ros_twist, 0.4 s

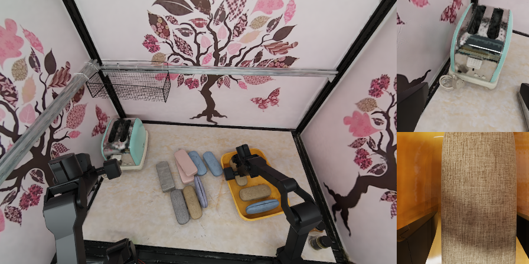R 401 -167 25, 32 9 -94, 28 -96 0, 69. L 242 411 316, 73 31 -61, 40 -92 0, 86. Camera -43 18 885, 64 4 -77, 6 -100 0

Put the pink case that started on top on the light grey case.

right_twist: {linear: {x: -0.002, y: 0.002, z: 0.026}, angular: {x: 0.00, y: 0.00, z: 0.00}}
right_gripper: {position: 0.068}
left_twist: {linear: {x: 0.000, y: 0.000, z: 0.000}, angular: {x: 0.00, y: 0.00, z: 0.00}}
left_gripper: {position: 0.086}
